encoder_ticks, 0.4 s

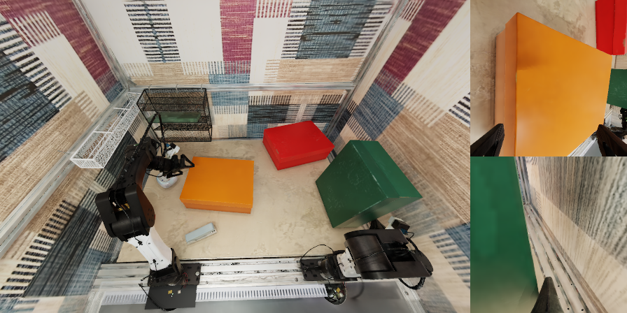R joints -90 72 5 41 -66 -20, 155 -524 102, 91 -36 -19, -38 -92 -5, 0. L joints 14 107 94 -69 44 8, 395 287 173, 26 -64 -72, -3 -75 66, 93. Camera -42 57 796, 63 -1 -78, -3 -100 -1
1029,2869,2110,2512,1293,1815,0,2211,3262,3118,1261,2548,2141,93

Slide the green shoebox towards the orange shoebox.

1036,3030,2102,2776,1197,1872,0,2211,3262,3118,1261,2548,2141,93
